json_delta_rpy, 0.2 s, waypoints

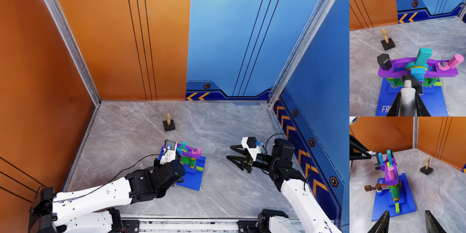R 247 -180 203, 46 85 -24, 88 -48 0, 46. L 222 66 205, 84 -23 -49, -27 -96 0, 19. Camera -135 49 872, 66 1 -75, 1 -100 -1

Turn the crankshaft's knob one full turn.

{"right": {"position": {"x": -0.6, "y": 0.4, "z": 0.2}, "rotation": {"roll": -0.2, "pitch": 0.1, "yaw": 0.1}, "grip": 0.49}, "left": {"position": {"x": -13.8, "y": -38.1, "z": -6.0}, "rotation": {"roll": -0.1, "pitch": 0.8, "yaw": -0.9}, "grip": 0.00}}
